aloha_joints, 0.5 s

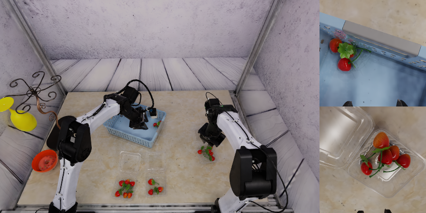R joints 4 92 73 -68 -2 48, 296 -286 123, 7 2 -100, -70 -71 -6, 17. L joints -27 129 111 -53 27 61, 422 9 96, 6 -54 -84, -100 2 -8, 39. Camera -131 -67 874, 66 0 -75, 0 -100 -1
[-0.464, 2.250, 1.933, -0.921, 0.473, 1.067, 0.45, 0.071, 1.611, 1.280, -1.192, -0.034, 0.832, 0.19]

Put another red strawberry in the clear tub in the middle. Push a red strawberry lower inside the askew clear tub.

[-0.427, 2.353, 2.037, -0.858, 0.553, 1.219, 0.47, 0.042, 1.706, 1.372, -1.254, -0.016, 0.948, 0.18]
